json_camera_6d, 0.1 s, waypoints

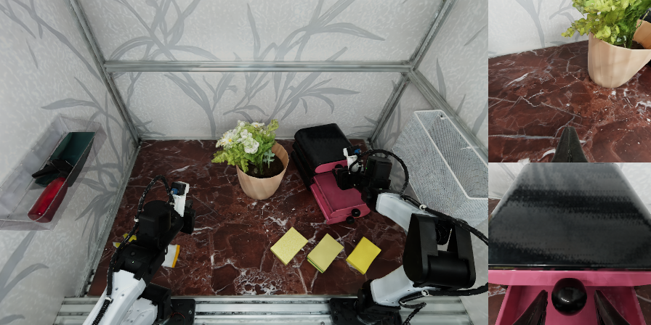R 359 29 928, -21 -31 93, 97 -19 16, 46. L -168 128 771, 27 -38 88, 95 23 -20, 0. Camera 882, 0 -64 -77
{"right": {"position": [0.359, 0.029, 0.928], "rotation": [-0.126, -0.933, -0.337, 0.969, -0.189, 0.162], "gripper": 0.046}, "left": {"position": [-0.168, 0.128, 0.771], "rotation": [0.125, -0.896, -0.427, 0.954, 0.226, -0.196], "gripper": 0.000}}

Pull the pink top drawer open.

{"right": {"position": [0.360, 0.023, 0.927], "rotation": [-0.122, -0.931, -0.345, 0.969, -0.187, 0.161], "gripper": 0.046}, "left": {"position": [-0.168, 0.128, 0.771], "rotation": [0.125, -0.894, -0.430, 0.954, 0.227, -0.193], "gripper": 0.000}}
